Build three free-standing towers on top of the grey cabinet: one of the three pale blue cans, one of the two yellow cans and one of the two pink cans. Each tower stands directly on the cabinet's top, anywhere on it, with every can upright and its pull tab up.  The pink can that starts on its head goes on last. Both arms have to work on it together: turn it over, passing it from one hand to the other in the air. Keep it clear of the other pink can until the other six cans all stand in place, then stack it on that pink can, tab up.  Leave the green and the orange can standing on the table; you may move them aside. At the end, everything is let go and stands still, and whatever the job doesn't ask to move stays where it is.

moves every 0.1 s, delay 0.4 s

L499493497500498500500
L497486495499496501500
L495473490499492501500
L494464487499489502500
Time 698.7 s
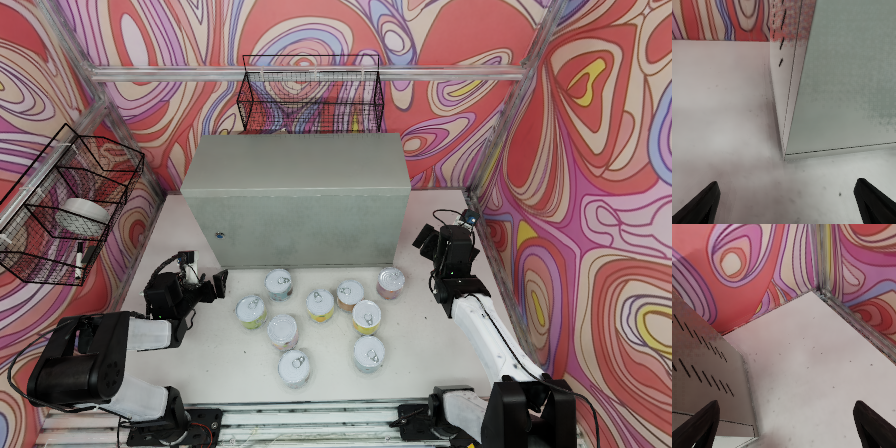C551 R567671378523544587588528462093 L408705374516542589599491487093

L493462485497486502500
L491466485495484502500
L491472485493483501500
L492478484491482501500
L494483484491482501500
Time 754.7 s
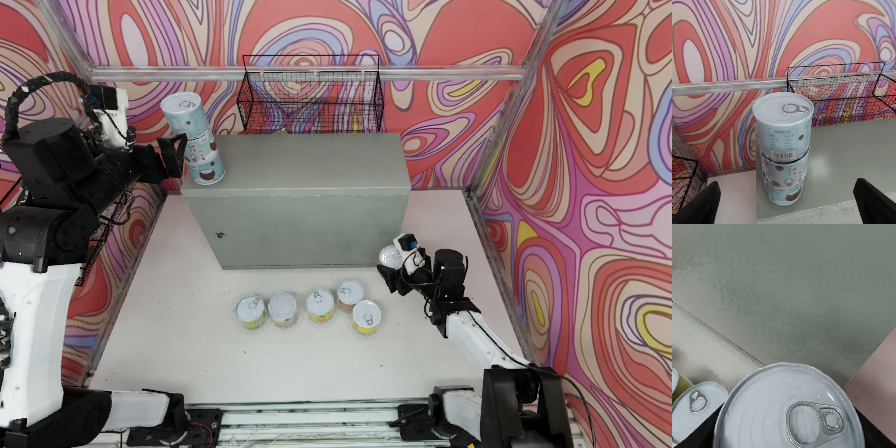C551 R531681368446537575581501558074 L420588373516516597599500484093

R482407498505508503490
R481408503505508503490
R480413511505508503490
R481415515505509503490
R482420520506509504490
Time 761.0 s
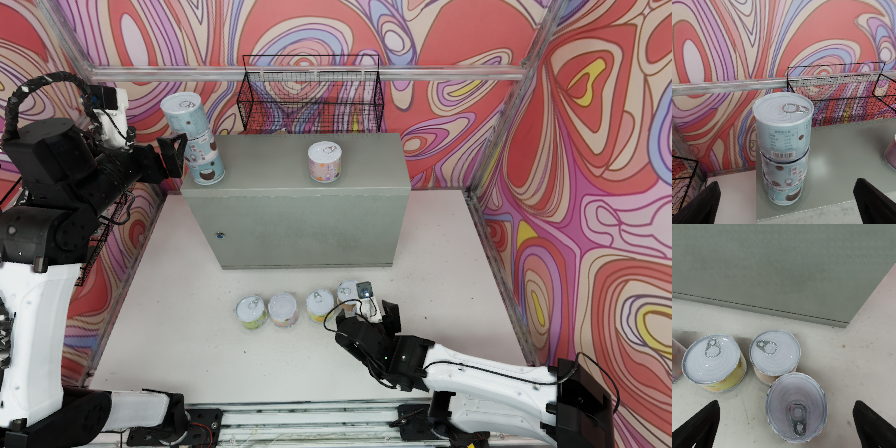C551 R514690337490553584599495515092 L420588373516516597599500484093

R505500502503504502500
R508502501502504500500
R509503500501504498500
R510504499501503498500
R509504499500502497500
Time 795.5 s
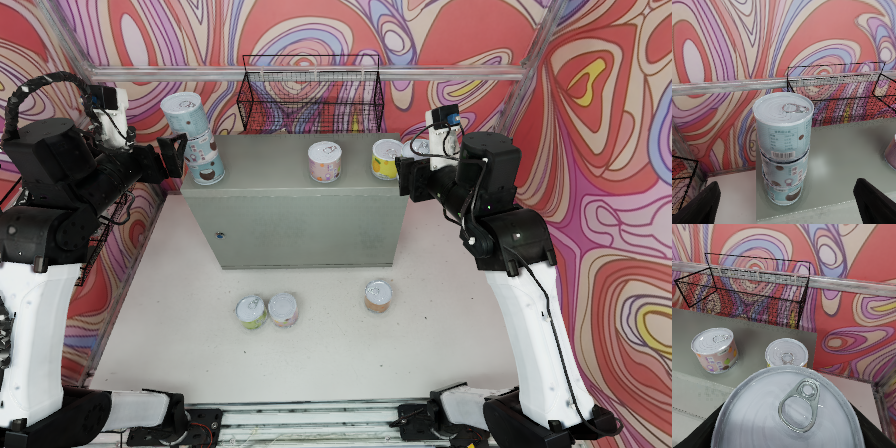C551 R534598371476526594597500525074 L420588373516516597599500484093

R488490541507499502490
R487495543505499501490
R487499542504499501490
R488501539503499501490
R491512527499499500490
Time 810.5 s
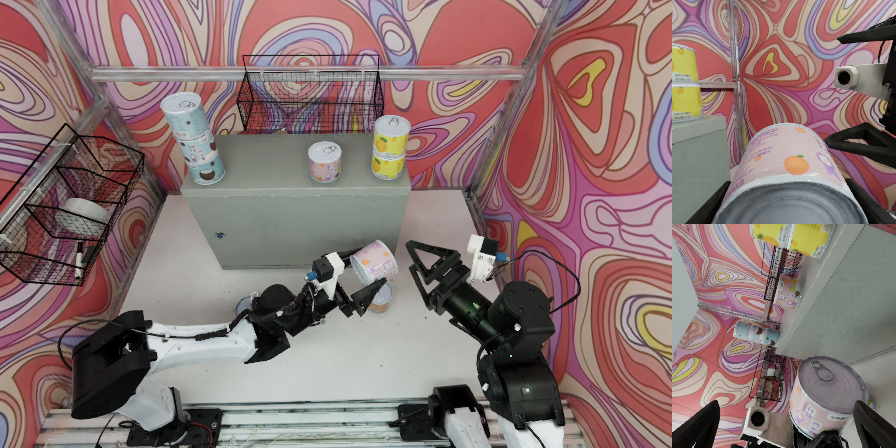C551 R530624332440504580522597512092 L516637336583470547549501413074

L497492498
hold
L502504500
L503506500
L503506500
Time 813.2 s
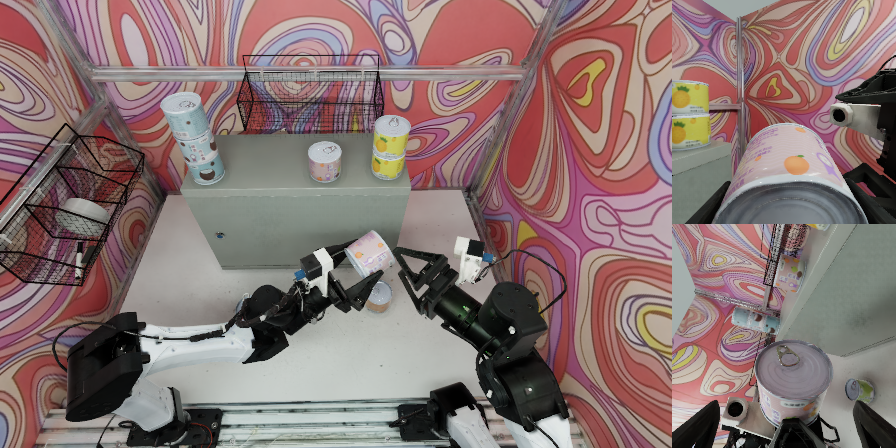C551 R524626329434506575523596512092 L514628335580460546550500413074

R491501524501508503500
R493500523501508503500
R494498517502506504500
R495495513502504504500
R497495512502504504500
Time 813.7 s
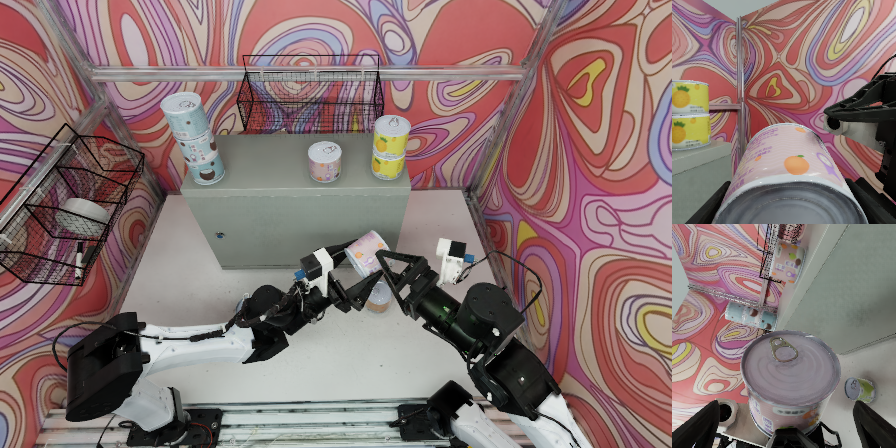C551 R517628331435508575525596512092 L514629335580461546550500413074

R496495511502503504500
R496496510502503504500
R496496510501502504500
R496497509501502504500
R497497507501502503500
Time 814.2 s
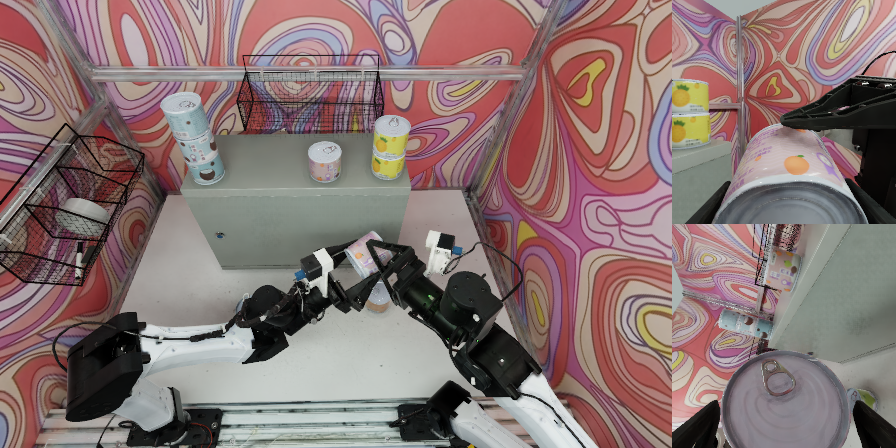C551 R514629337437508578526596511092 L514629335580461546550500413074

R499496504501502504500
R501496502501502504500
R501495502501502504500
R501496501501502503500
R501496501501502503500
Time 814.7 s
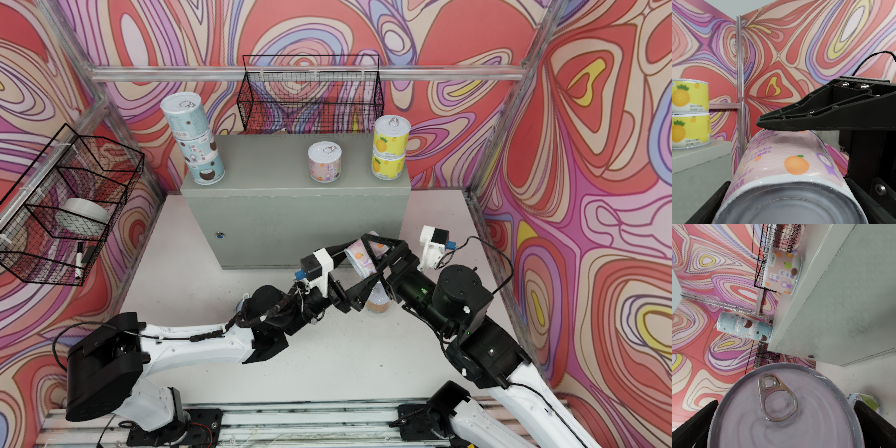C551 R512629340438508578526596511092 L514629335580461546550500413074

R501497501501502503500
R501499501
hold
hold
hold
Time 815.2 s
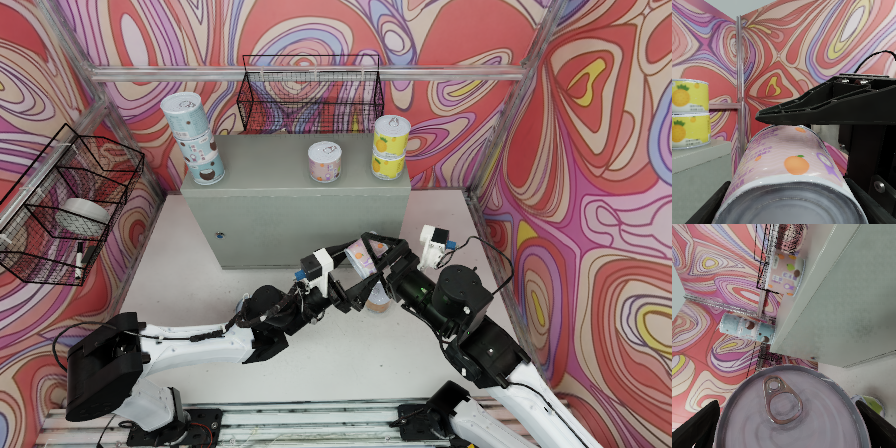C551 R512628340438506578525596512092 L514629335580461546550500413074

hold
hold
hold
R500501500500499499465
R500501500500499499465
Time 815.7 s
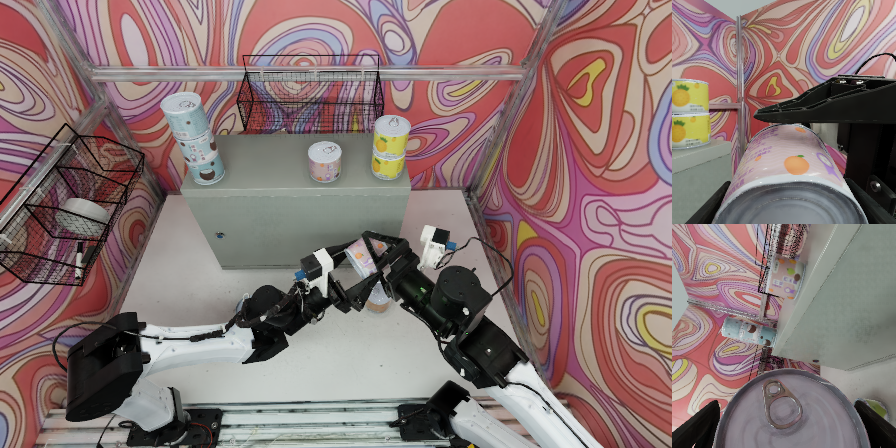C551 R512628340440505579523597511092 L514629335580461546550500413074

R500500500500499499482
R500500499500499500483
R499499499500499500483
R499499499500499500483
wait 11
L501500501500500500520
L501500501500500500520
L501501501500500500515
R503492502503502502490 L503505502
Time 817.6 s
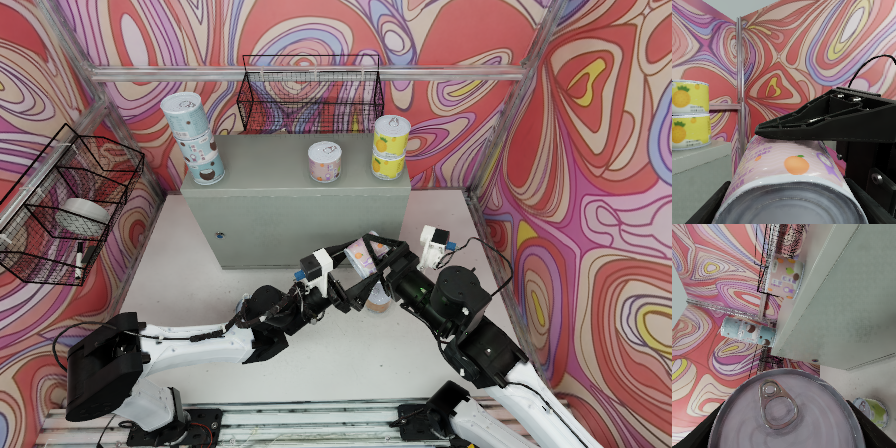C551 R512629340439506579523597511075 L514629334580460546550501413074

R504490503504503502490 L504507502499500503500
R504489502504503502490 L504507502498500503500
R504489502504503502490 L494512496498500503500
R503489502504502502490 L484518490498500503500
R503487506506503498490 L468525481
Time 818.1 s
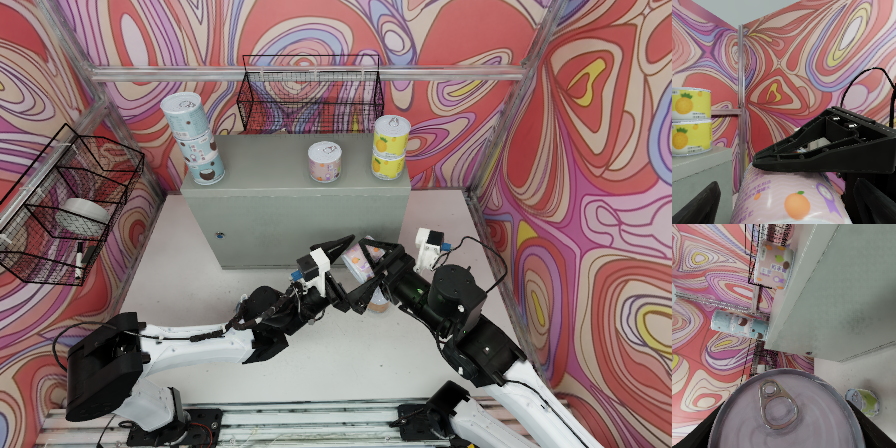C551 R511632340437510577526596508075 L513627334578458545550500414093

R501485508508502494490 L456524474
R499481514511502487490 L457513475501500497500
R498475518514502483490 L464505479502500496500
R497474523516502477490 L478500488502500496500
R496475524518502473490 L488500493
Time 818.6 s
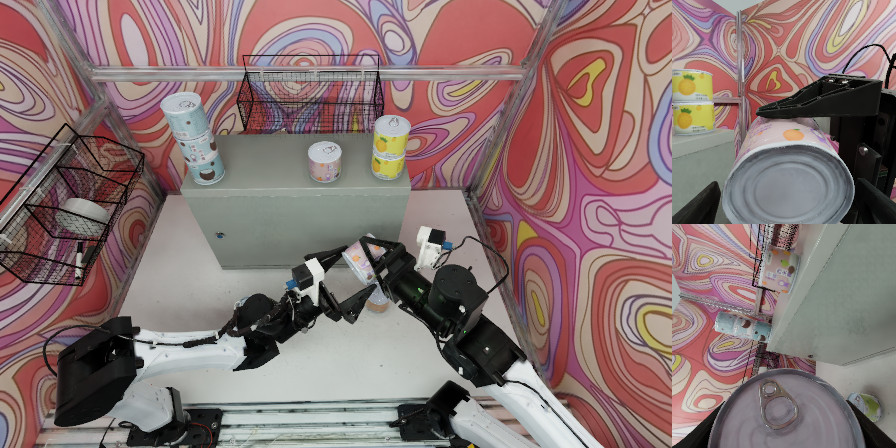C551 R511630340438508578526596511075 L508635331581463546550501413093

R496477524518501470490 L494499496
R497477522518501469490 L496501497
R497479523517501468490 L496502497
R496483523515501466490 L497501497
R496486524514501465490 L498500498
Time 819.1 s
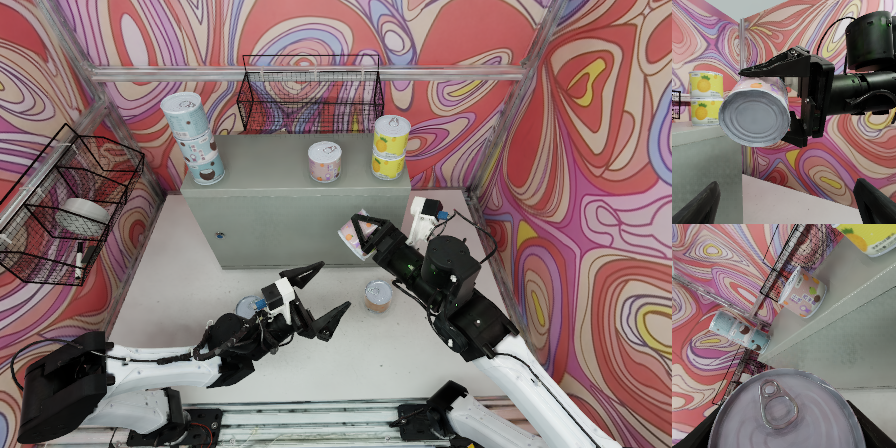C551 R509621349442508581548584527075 L498637326580461545550500413093

R497487524514501465490 L498499499
R498488523513501465490
R498488523513501465490
R498490521511501467490
R499493520509500470490
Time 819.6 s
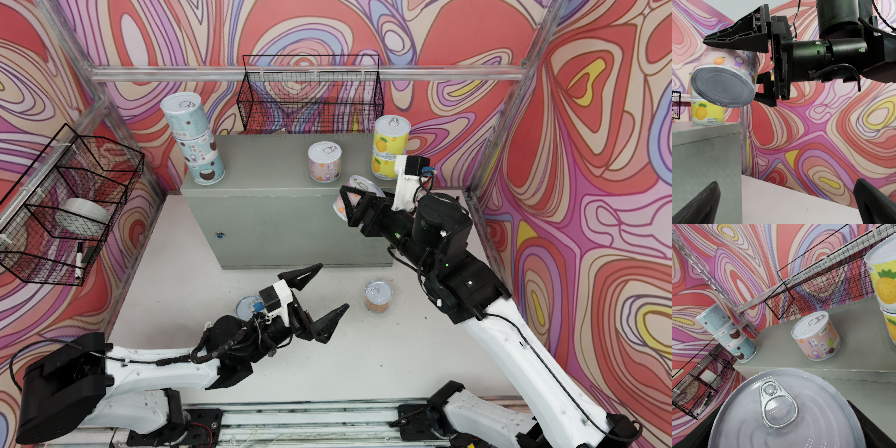C551 R507608360445508583573553543075 L497637325580460545549500413093

R500499515506500475490
R501502511504500479490
R501508505500500486490
R502509502498500491490
R502510501497501495490
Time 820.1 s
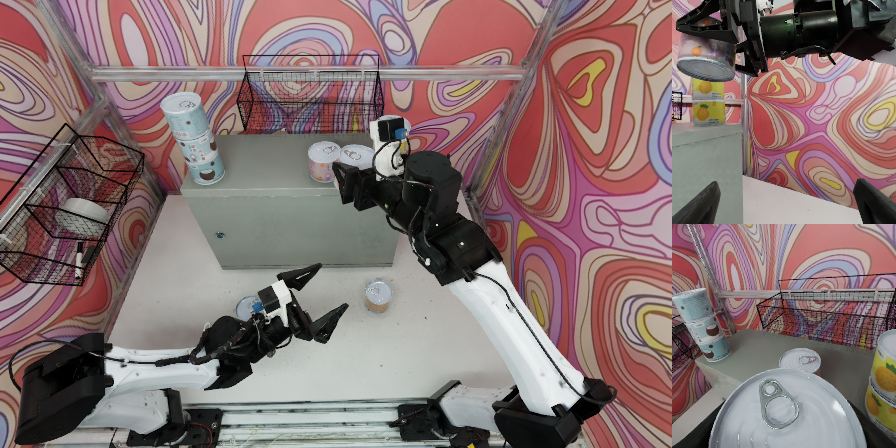C551 R505599369449510585586514550075 L497637325580460545550500413093

R502509501497501496490
R502508501497501498490
R501508501496501498490
R501507501496500499490
R501505501
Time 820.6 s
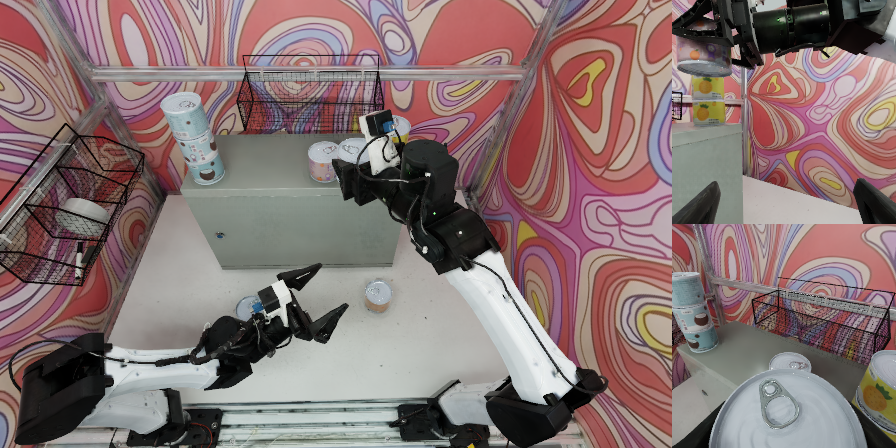C551 R505598371450513585586500551075 L497637325580460545550500413093

R501503500
hold
hold
R499498499
R499498499
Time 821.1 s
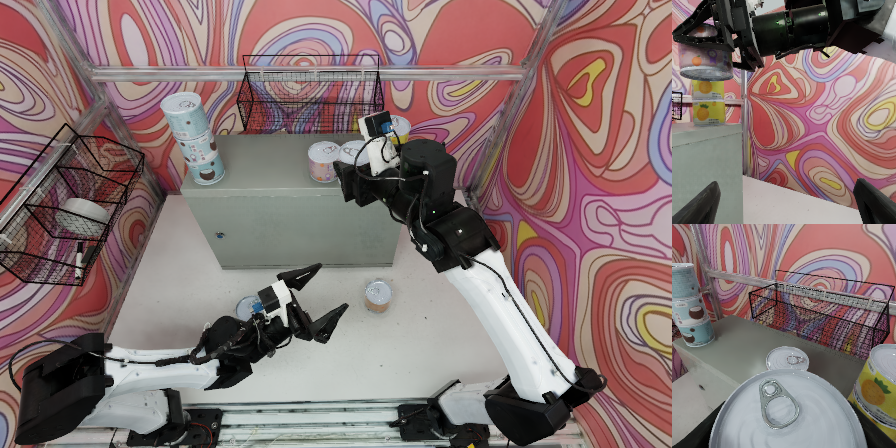C551 R506600372451517585587499550075 L497637325580460545550500413093

R499498499
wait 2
R494494509503500502490
R489489519506500503490
R482485531509500504490
R479482538510500505490
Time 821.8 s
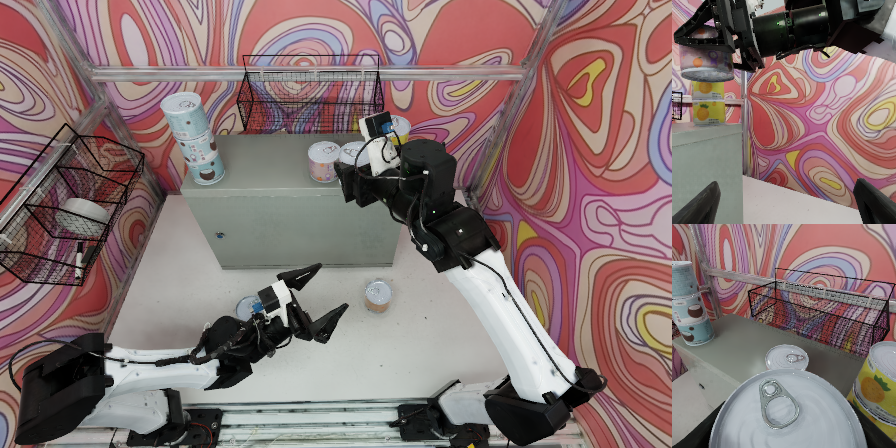C551 R506601371451517585587500550075 L497637325580460545550500413093

R481480534510500506490
R482480533510500505490
R482480532510500505490
R483481531509500505490
R482487533507500504490
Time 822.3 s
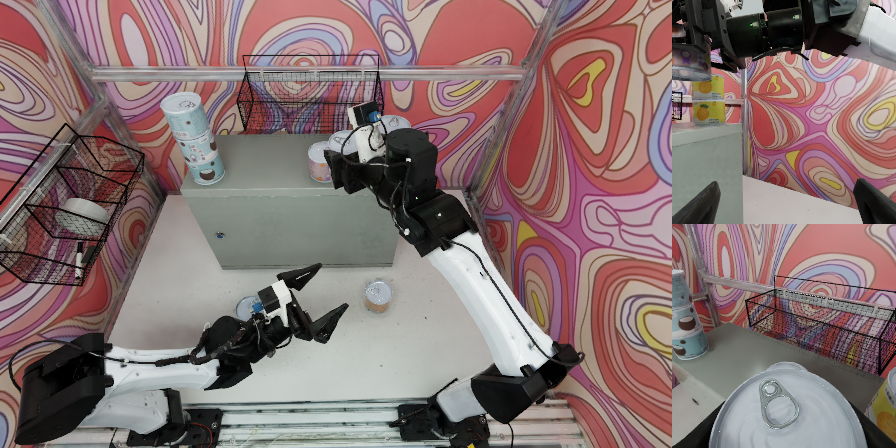C551 R500600381451513586587500550075 L497637325580460545550500413093

R482492533505500503490
R484493530505500502490
R490503520501500500490
R495510510499499499490
R499512504497499498490
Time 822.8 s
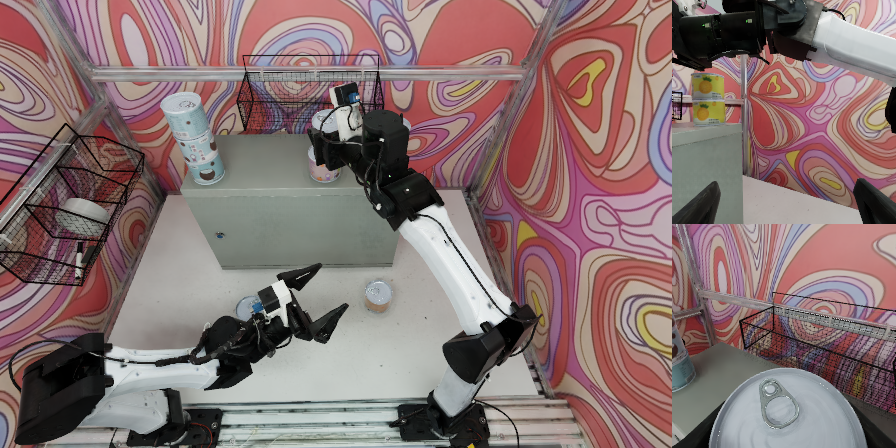C551 R492598395451506587587500549075 L497637325580460545550500413093

R500508501
R500513501497500498490
R500515501496500497490
R500518501495500497490
R500519501495500497490
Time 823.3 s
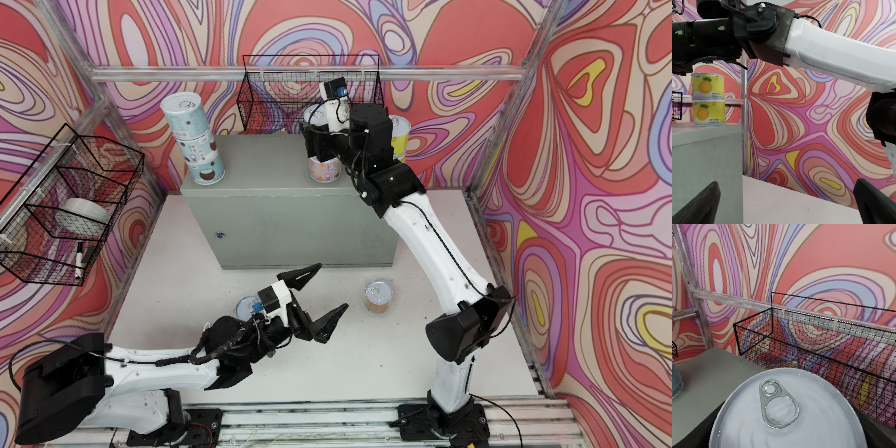C551 R488600402451507587587500549075 L497637325580460545550500413093

R500520501494500496490
R500521501494500496490
R500522501494500496490
R500520501495500497490
R500518501495500497490
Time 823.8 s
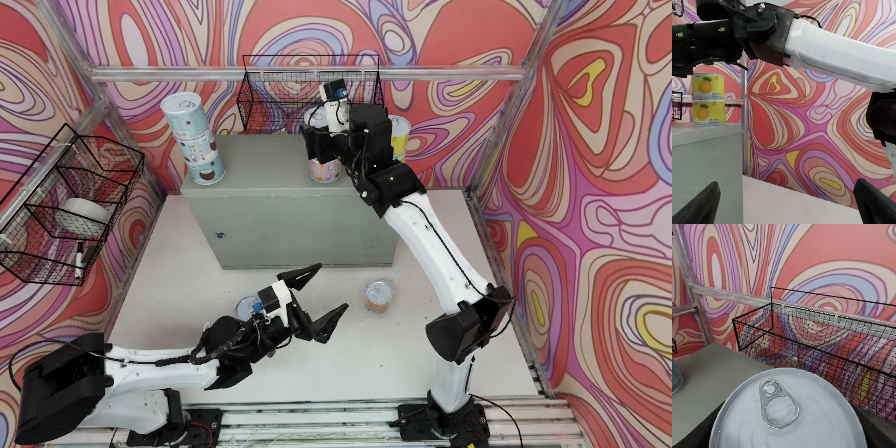C551 R489601402451509587587500549075 L497637325580460545550500413093

R500516501496500497490
R500512500497500498490
R500511501498500498490
R500510501
R500509500
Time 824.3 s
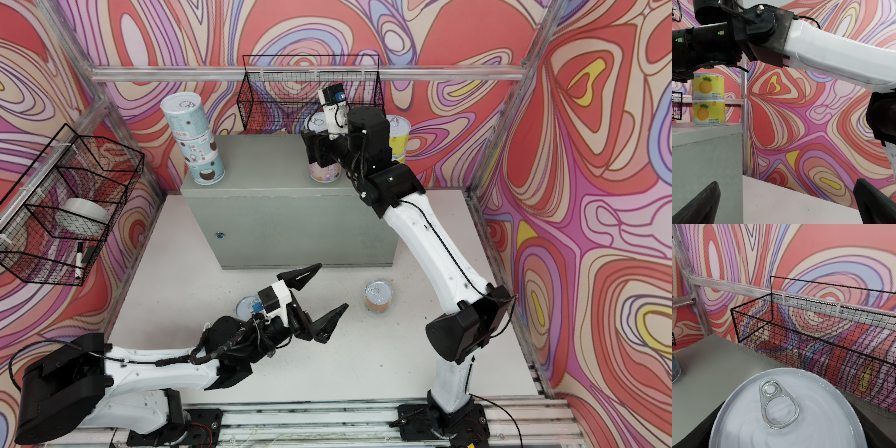C551 R489605402451514586587500549075 L497637325580460545550500413093

R501505500
R501502499
R501502499
R501502499
R501502498
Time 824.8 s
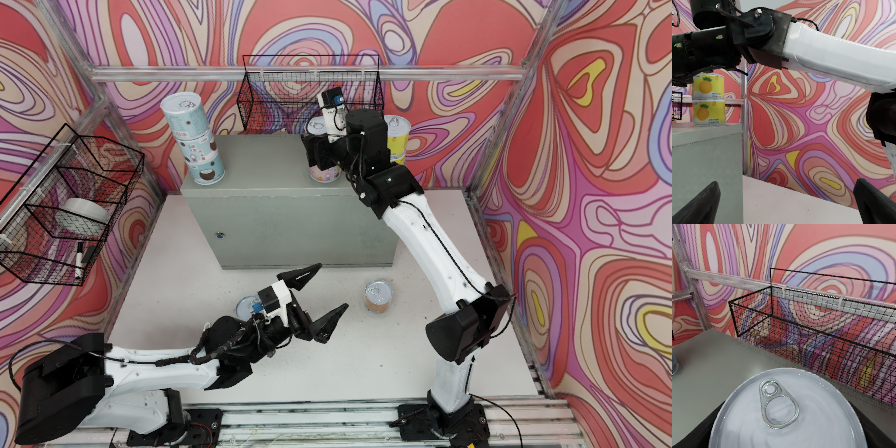C551 R488607402451516586587500549075 L497637325580460545550500413093

R501502498
R501502498
R501502498
R501502499
R501502499
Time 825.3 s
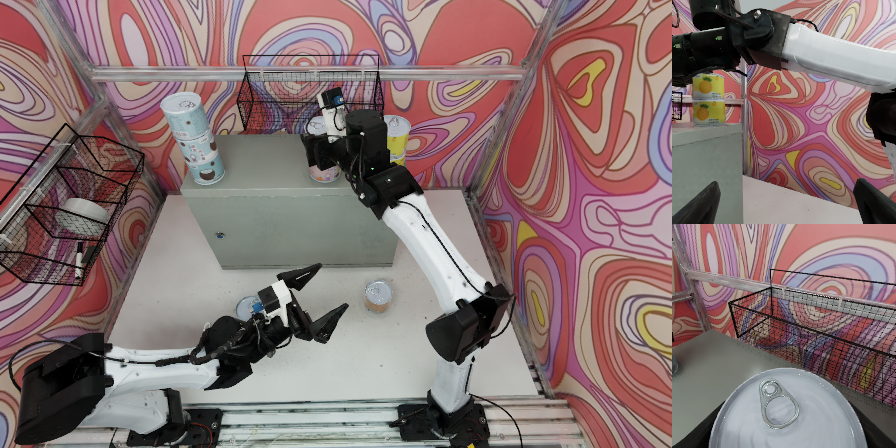C551 R488607402451515586587500549075 L497637325580460545550500413093

R501502499
R501502499499500499519
R501502499499500500518
R500501500499500500515
R500502501
R499503502
R499502502
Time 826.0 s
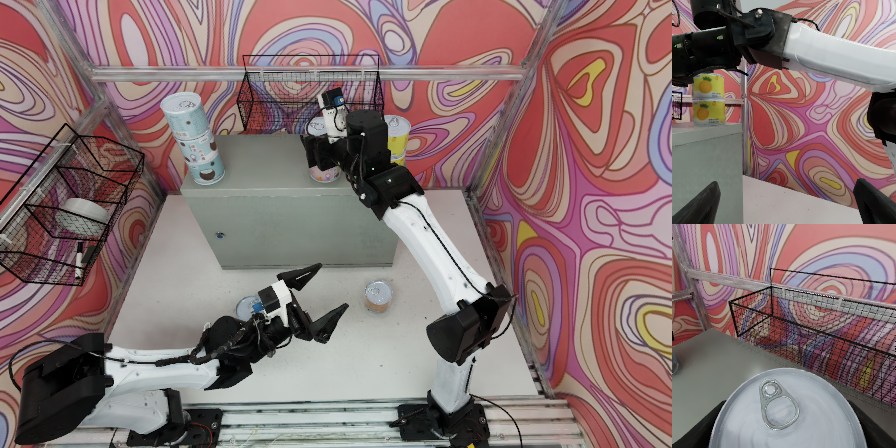C551 R488607402451516586587500550085 L497637325580460545550500413093

R504500493
R509498484
R517495470
R523487459
R528482451
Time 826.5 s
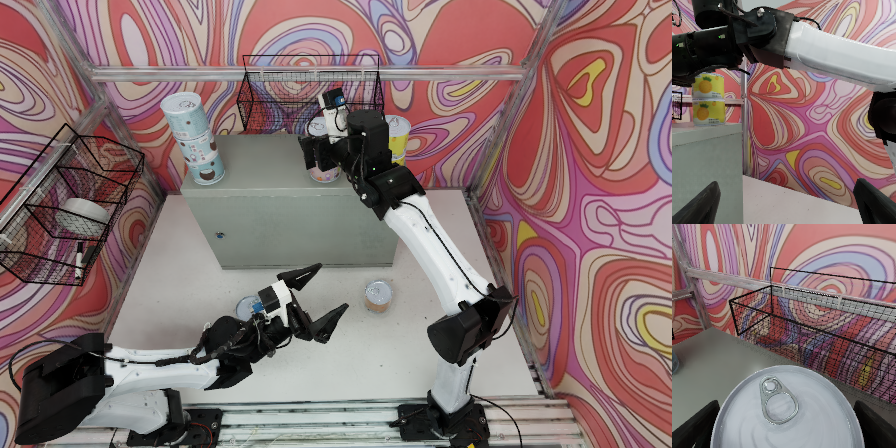C551 R489607401451516586587500549092 L497637325580460545550500413093

R528483449
R526490454
R522497459
R515504471497500498500
R510508480496500498500
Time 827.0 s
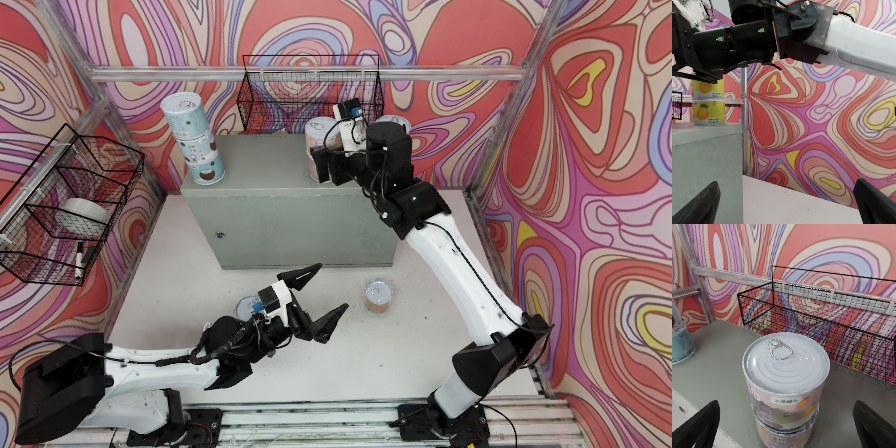C551 R497604387451516586587500550092 L497637325580460545550500413093

R503512492496500498500
R498515499496500498500
R496514504496500498500
R496511505497500498500
R496509504
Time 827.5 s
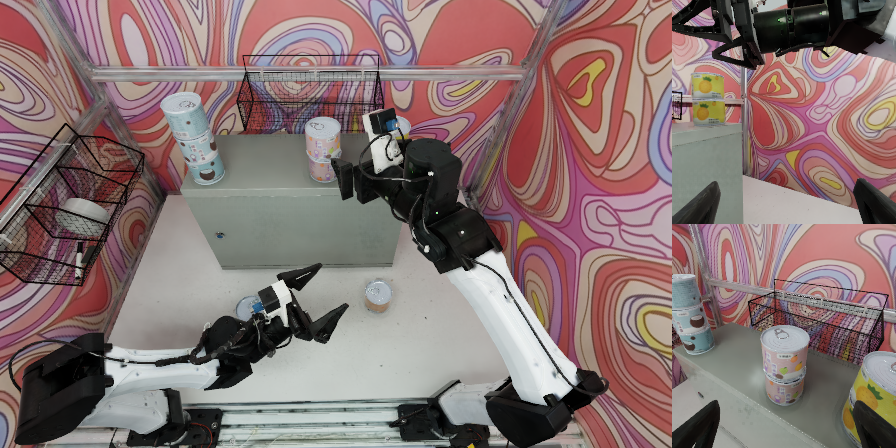C551 R507598371451512586587500550092 L497637325580460545550500413093

R496508504
R496507505
R497507505
R497507505
R498506504
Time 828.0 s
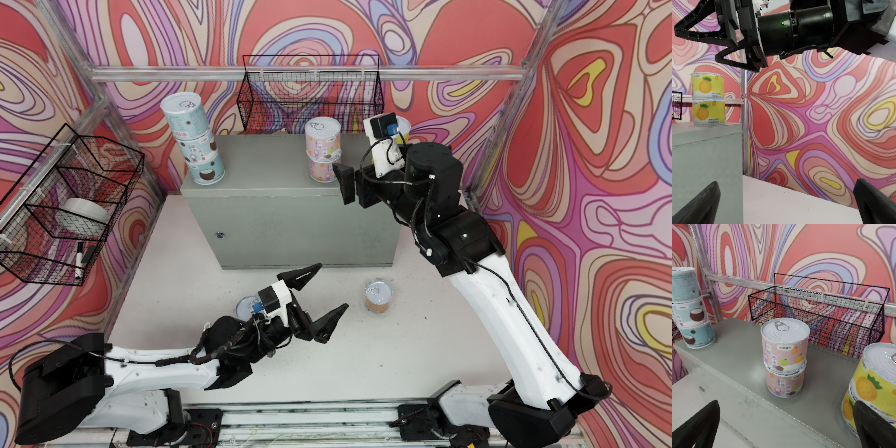C551 R507599370451515586587500550092 L497637325580460545550500413093

R499503502
hold
hold
hold
hold
hold
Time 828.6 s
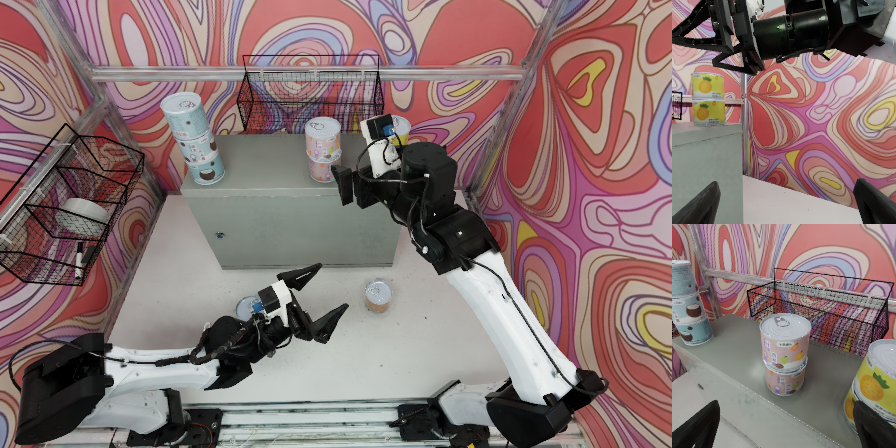C551 R506601372451517586587500550092 L497637325580460545550500413093

hold
hold
hold
hold
hold
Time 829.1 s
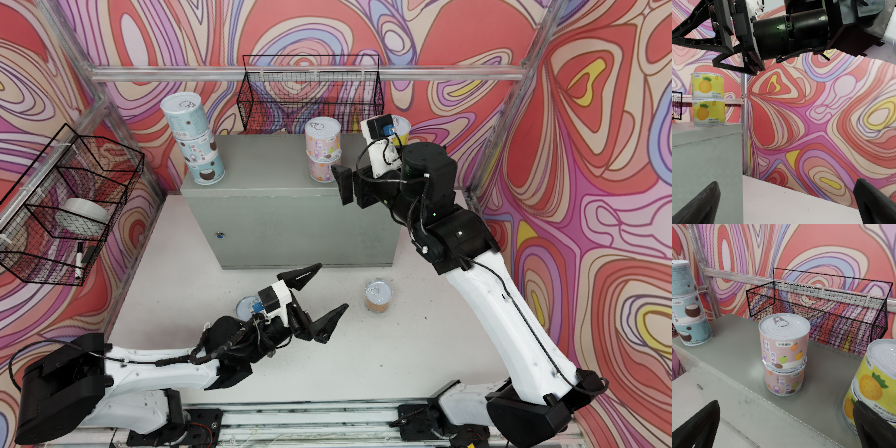C551 R506601372451517586587500549092 L497637325580460545550500413093

hold
hold
hold
hold
hold
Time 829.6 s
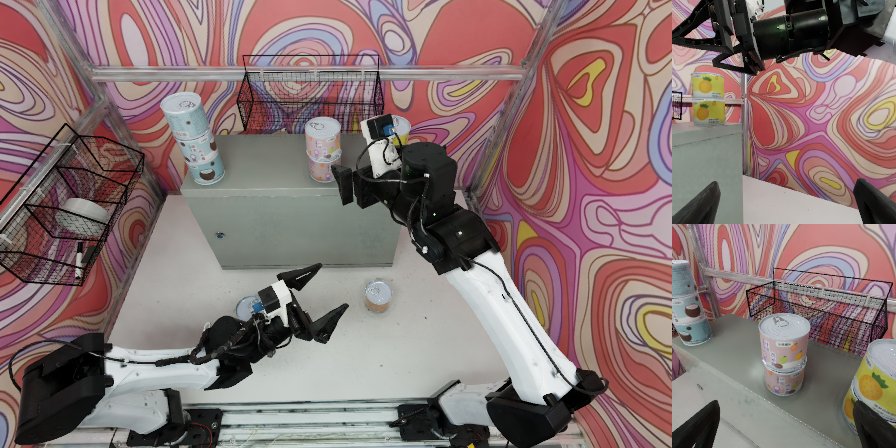C551 R507601372451517586587500549092 L497637325580460545550500413093

done
